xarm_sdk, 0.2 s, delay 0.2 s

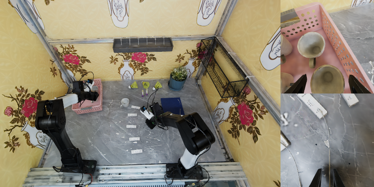R 300 -100 22, 32 40 -86, 76 -65 -1, 20. L 488 332 85, 68 -13 -72, -20 -98 -2, 73. Camera -141 -87 878, 63 5 -77, 5 -100 -3
right.set_servo_cartesian([299.7, -99.7, 21.9, -179.0, -31.2, 49.3])
right.set_gripper_position(181)
left.set_servo_cartesian([488.1, 332.0, 85.2, -178.6, -44.1, -12.6])
left.set_gripper_position(671)

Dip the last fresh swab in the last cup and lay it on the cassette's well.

right.set_servo_cartesian([345.3, -198.2, 106.8, -180.1, -32.2, 22.1])
right.set_gripper_position(183)
left.set_servo_cartesian([462.8, 284.8, 133.1, -178.6, -43.5, -16.2])
left.set_gripper_position(679)
